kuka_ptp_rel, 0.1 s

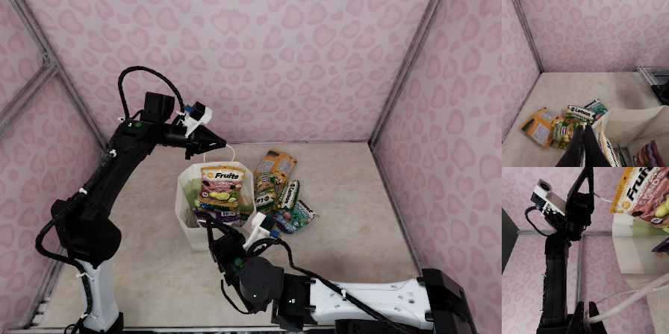R joints 80 68 46 25 47 87, 184 25 333, 84 54 2, 3 0 -100, 6. L joints -16 118 123 -46 68 41, 427 20 335, 1 -97 -26, -100 -1 -1, 4. Camera -116 -66 880, 64 1 -77, -1 -100 -1

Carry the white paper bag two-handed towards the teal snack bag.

R: PTP_REL {A1 0.01, A2 0.12, A3 0.11, A4 -0.01, A5 0.02, A6 0.00}
R: GRIP(4.2)
L: PTP_REL {A1 0.00, A2 -0.08, A3 -0.16, A4 0.21, A5 -0.04, A6 0.03}
L: GRIP(1.4)
